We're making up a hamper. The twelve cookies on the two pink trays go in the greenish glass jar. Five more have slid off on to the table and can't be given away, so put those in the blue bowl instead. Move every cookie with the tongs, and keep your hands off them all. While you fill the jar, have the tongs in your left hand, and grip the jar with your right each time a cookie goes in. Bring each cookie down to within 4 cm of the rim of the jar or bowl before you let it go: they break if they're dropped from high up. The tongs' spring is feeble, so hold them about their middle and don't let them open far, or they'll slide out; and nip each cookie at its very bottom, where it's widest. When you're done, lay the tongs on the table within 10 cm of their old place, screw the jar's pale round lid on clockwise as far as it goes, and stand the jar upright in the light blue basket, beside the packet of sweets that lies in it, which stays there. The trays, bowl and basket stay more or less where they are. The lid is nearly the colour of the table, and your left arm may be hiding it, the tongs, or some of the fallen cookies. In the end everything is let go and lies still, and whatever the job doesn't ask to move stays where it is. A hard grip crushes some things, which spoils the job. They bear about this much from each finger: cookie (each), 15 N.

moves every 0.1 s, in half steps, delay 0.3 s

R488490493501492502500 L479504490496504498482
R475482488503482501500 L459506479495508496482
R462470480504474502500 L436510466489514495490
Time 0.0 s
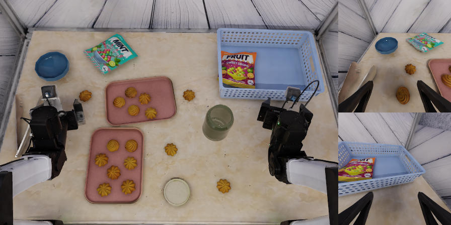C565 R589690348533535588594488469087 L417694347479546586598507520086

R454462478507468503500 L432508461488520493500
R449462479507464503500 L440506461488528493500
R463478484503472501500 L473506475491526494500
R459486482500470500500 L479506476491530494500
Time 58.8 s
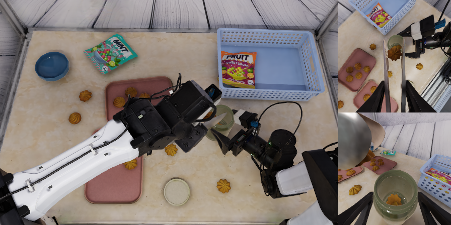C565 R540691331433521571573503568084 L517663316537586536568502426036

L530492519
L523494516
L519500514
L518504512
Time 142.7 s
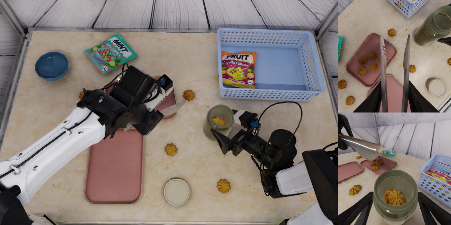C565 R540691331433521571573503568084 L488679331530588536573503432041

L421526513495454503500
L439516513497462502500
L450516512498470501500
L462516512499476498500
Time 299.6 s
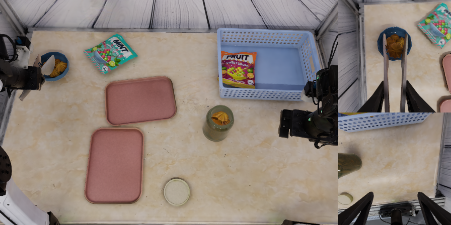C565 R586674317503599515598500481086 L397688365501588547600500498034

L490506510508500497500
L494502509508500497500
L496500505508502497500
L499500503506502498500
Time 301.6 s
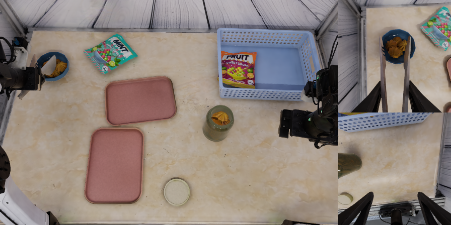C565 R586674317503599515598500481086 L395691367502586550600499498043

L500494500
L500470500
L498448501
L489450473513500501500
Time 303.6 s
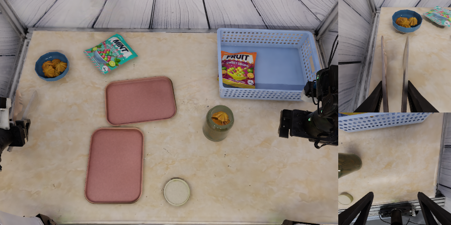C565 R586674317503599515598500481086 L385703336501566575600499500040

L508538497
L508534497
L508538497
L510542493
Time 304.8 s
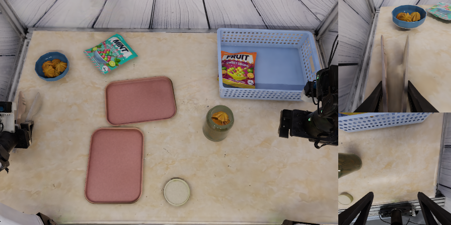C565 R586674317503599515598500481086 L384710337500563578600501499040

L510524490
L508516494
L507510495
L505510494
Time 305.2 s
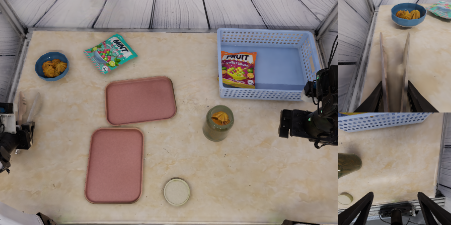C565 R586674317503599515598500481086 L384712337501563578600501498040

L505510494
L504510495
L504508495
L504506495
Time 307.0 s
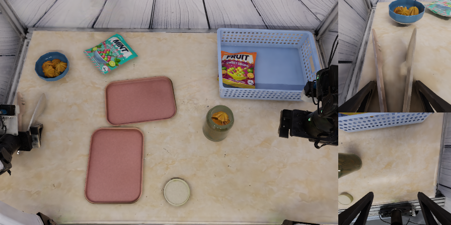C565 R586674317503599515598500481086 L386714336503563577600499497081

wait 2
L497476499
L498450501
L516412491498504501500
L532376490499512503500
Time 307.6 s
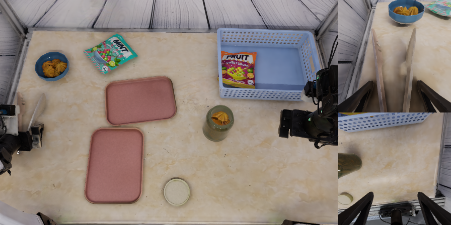C565 R586674317503599515598500481086 L386714336503563577600499497086

L551384487499520506500
L567410481495526503500
L585448469488530501500
L565470475489524498500
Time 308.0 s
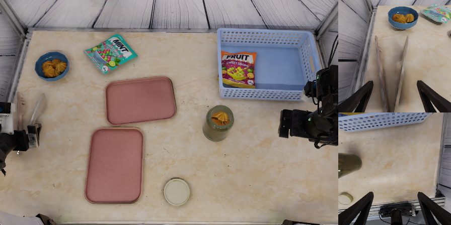C565 R586674317503599515598500481086 L388703333503565576600499497086

L565468475494526502500
L568464475495528503500
L583458472496532505500
L564462480499526506500
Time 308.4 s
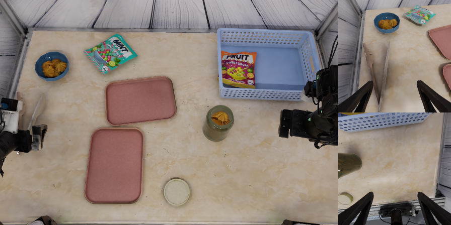C565 R586674317503599515598500481086 L398696328511570571599498487086

L565470478497526507500
L568478473495526506500
L582476468495530506500
L562478474499524506500
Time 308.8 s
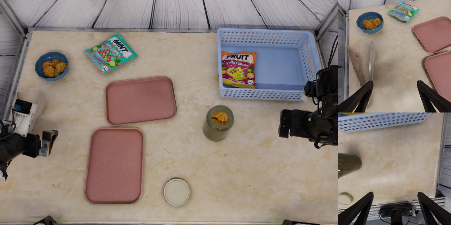C565 R586674317503599515598500481086 L408692324519573566597498475086

L562484470496524505500
L568490465495524506500
L584490460493530507500
L562488470496522505500
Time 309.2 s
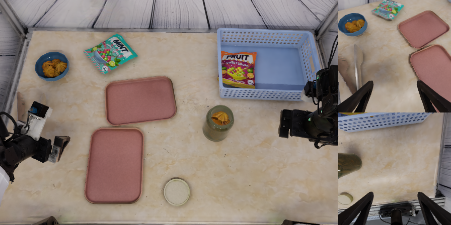C565 R586674317503599515598500481086 L419690320525576560593499463086

L557492471496520505500
L562496467495520506500
L579494463495526506500
L558490472498518504500
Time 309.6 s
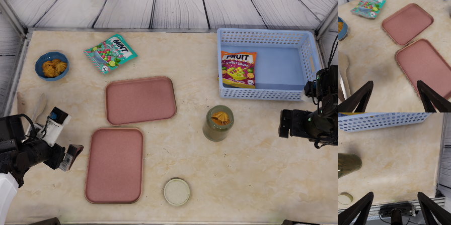C565 R586674317503599515598500481086 L430690315531579553587500450086

L554494473497516502500
L562496470496516505500
L579496463495522506500
L557494473498516504500
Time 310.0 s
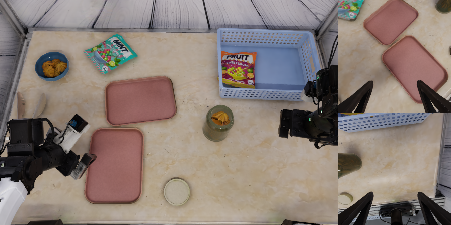C565 R586674317503599515598500481086 L440690309534582545580500439086

L550496478498512504500
L556496476498514504500
L578496469497522507500
L557494478499514503500
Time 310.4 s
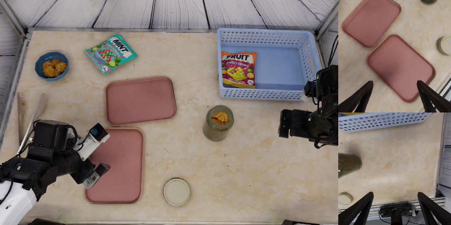C565 R586674317503599515598500481086 L451691304536585537571500430086

L555494484499512503500
L561492487502512503500
L582494478501520504500
L568484493504514499500
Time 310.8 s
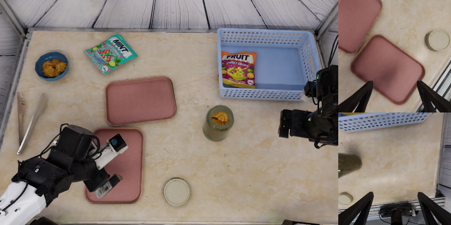C565 R586674317503599515598500481086 L460694298537588529562500422086

L569478501508512497500
L578478500508514497500
L596484488506522498500
L577482496507516495500
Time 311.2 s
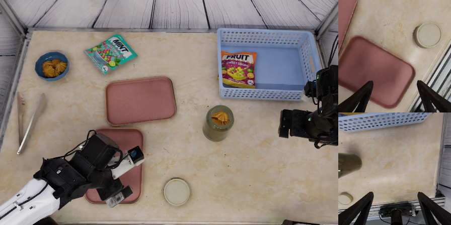C565 R586674317503599515598500481086 L469697291533592520553499415086

L575484497507514495500
L582488492507514495500
L596494485505520497500
L581490491505516494500
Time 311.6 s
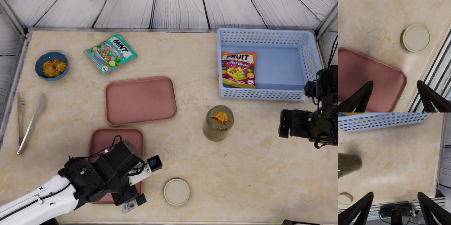C565 R586674317503599515598500481086 L478699287531594515544500410086

L570492496504512492500
L565492499504510492500
L565494496505512494500
L563494496504512492500
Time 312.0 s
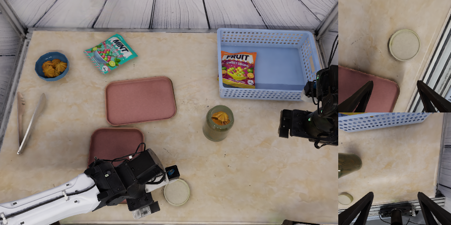C565 R586674317503599515598500481086 L487702283528595510534500406086

L557488498506510491500
L550486502505506489500
L544486504505506489500
L541490506505504489500
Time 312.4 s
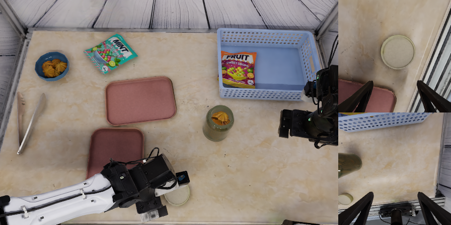C565 R586674317503599515598500481086 L493705281527596508529500404086

L539492505503504491500
L541494503503504491500
L538492503503504491500
L538486506505504489500
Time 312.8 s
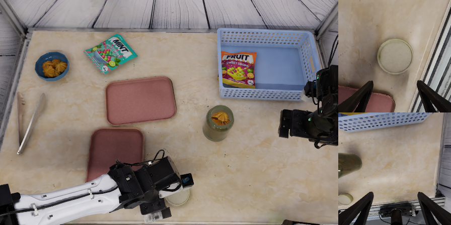C565 R586674317503599515598500481086 L495707280526596508527501404086

L536482507505504489500
L533480506505502489500
L532478507505502489500
L531478506505502489500
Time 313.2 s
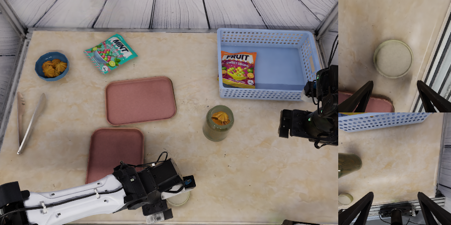C565 R586674317503599515598500481086 L496708280526596507526500403086

L529478507505502489500
L526482506503502491500
L518488505503500493500
L508494502
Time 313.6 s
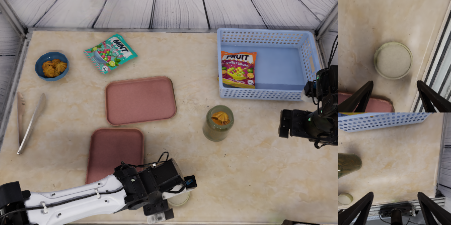C565 R586674317503599515598500481086 L497708280527596508526501403086

hold
hold
hold
L497518499
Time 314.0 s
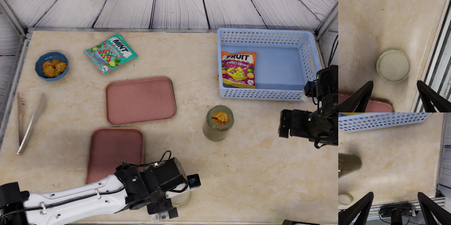C565 R586674317503599515598500481086 L500706281530595509525501403086

L497534499
L499550498
L496560498
L498550497
L507532500
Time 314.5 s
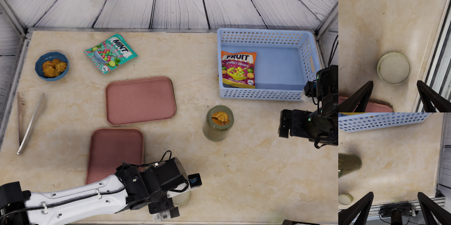C565 R586674317503599515598500481086 L501707282532594510525502403086

L512520499
L513516501
L511510502
L512508504
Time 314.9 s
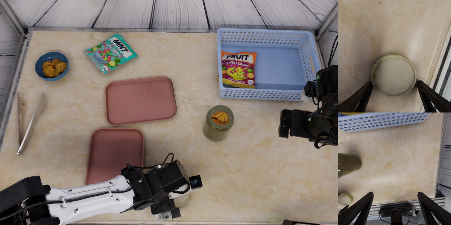C565 R586674317503599515598500481086 L502713282531595510525501403086

L511508502
L514508503
L508508502
L501508502
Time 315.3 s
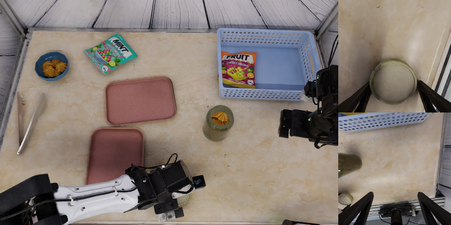C565 R586674317503599515598500481086 L505714282532594510525501403086

L496508501
L496508501
L496508501
L496508501
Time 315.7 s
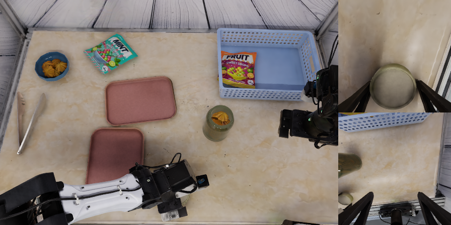C565 R586674317503599515598500481086 L507714282532594510525501403086

L494508499
L494508499
L493508497
L492508498
L492508498
L492508498
L492508498
L493508497
L493508497498502504495
L493508497499500503495
L492508498499500503492
L492506498498500504492
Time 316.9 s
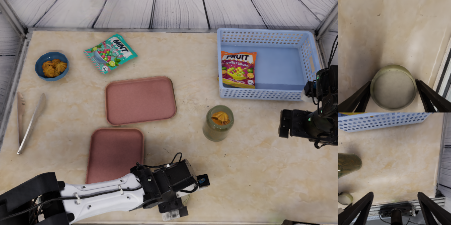C565 R586674317503599515598500481086 L507714283532594510525501403085

L491506497498502504492
L491508497498500504495
L491508497498500504495
L491484497498500504506
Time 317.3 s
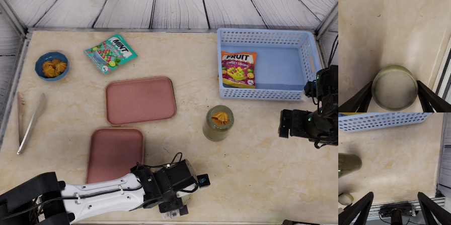C565 R586674317503599515598500481086 L508714283532594510525501403079

L491460497
L500420510499496503500
L514382524500492500500
L535354548503486493500
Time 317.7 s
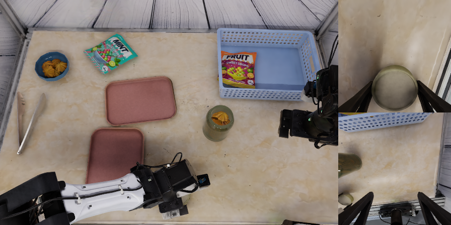C565 R586674317503599515598500481086 L507714283532594510525501403079

L545344566503480491500
L540358579503472493500
L534378581499470498500
L527414576497470502500
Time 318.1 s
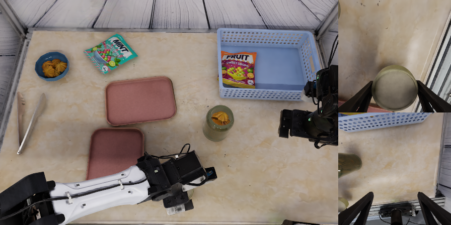C565 R586674317503599515598500481086 L511701286528595510528502404079

L523436569495470503500
L520444564495472503500
L527450568497472499500
L532454575499470498500
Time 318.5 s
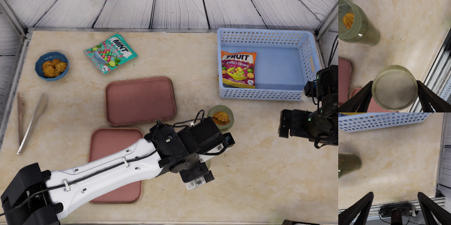C565 R586674317503599515598500481086 L520684300529594516541503409079

L529462575499470496500
L517468554499476496500
L510476544501480497500
L512480538501482497500
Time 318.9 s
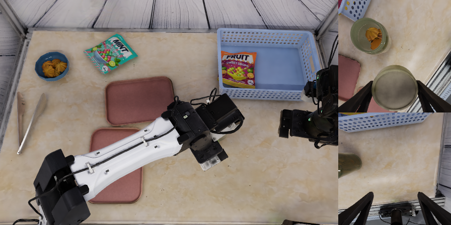C565 R586674317503599515598500481086 L526680311524595518553503415079

L519480542503482493500
L514482541503484493500
L509480538503486493500
L507474532503488493500
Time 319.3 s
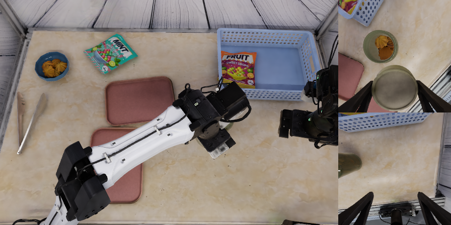C565 R586674317503599515598500481086 L530681317521596519560503420079

L506476527503490493500
L507478524503490493500
L505480525503490493500
L505484525503490493500
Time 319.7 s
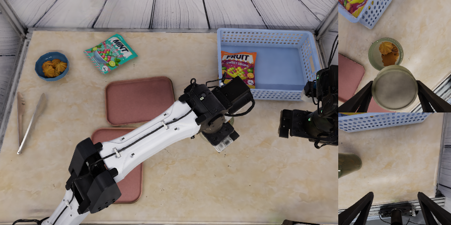C565 R586674317503599515598500481086 L532682321520596521564503423079

L503484522501492494500
L500484517501494494500
L497482514499494496500
L495482511
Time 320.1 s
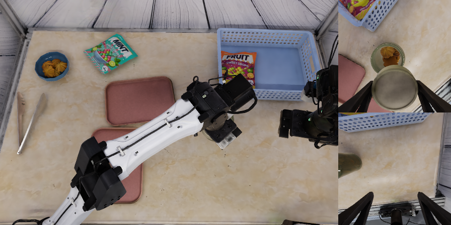C565 R586674317503599515598500481086 L534682324521595522566503425079

L494482509
L494484509
L494484509
L496484508
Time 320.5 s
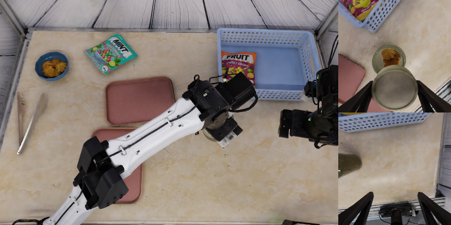C565 R586674317503599515598500481086 L534682324521595522567503426079

L498484504
L503484501
L507486500
L509486499504502495500
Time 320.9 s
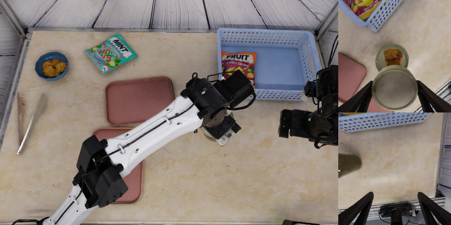C565 R586674317503599515598500481086 L533682326520596522569503427079

L507488500
L507488500
L507488500
L506490498
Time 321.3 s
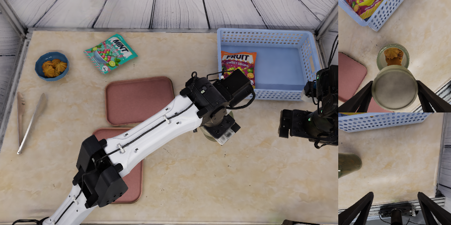C565 R586674317503599515598500481086 L532682326520596522569503428079

L503490498
L503490498
L499492498
L498494497
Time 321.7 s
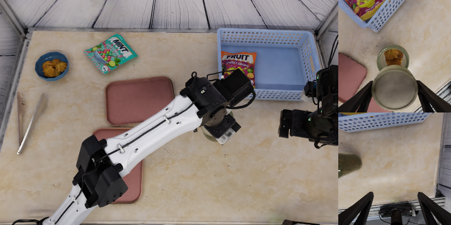C565 R586674317503599515598500481086 L533681326520595523569502428079

L498496497
hold
L497504499
L497506499
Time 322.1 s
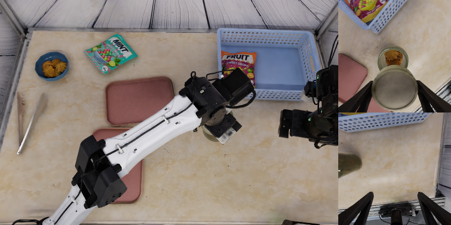C565 R586674317503599515598500481086 L533680326522595524569502428079

L499504498
hold
hold
L510502510
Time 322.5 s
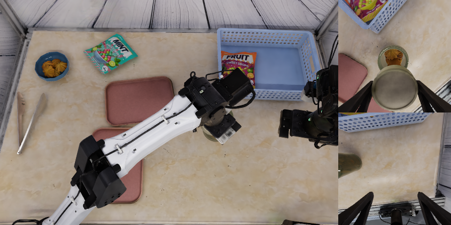C565 R586674317503599515598500481086 L533680326521595523569502428079

L520504518
L530506526
L532530526496500505500
L518560516490502514500
L503576508488502518500
